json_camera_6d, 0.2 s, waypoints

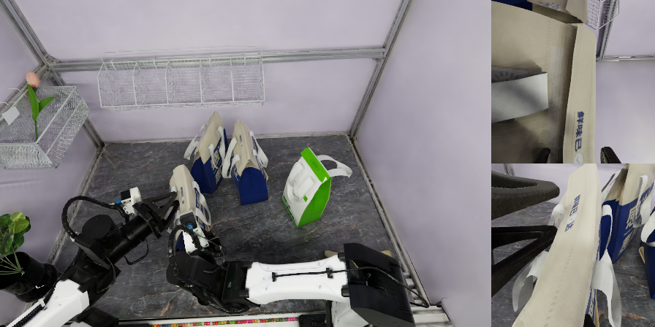R -136 170 660, -36 -49 80, 92 -31 23, 11. L -191 99 670, 64 -56 52, 3 -65 -75, 37. Camera 824, -2 -64 -77
{"right": {"position": [-0.136, 0.170, 0.660], "rotation": [-0.135, -0.817, -0.560, 0.922, -0.311, 0.232], "gripper": 0.011}, "left": {"position": [-0.191, 0.099, 0.670], "rotation": [-0.764, -0.505, 0.403, 0.035, -0.655, -0.755], "gripper": 0.037}}

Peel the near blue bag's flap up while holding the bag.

{"right": {"position": [-0.136, 0.171, 0.659], "rotation": [-0.144, -0.815, -0.562, 0.922, -0.317, 0.223], "gripper": 0.008}, "left": {"position": [-0.183, 0.092, 0.674], "rotation": [-0.785, -0.482, 0.389, 0.035, -0.661, -0.749], "gripper": 0.036}}
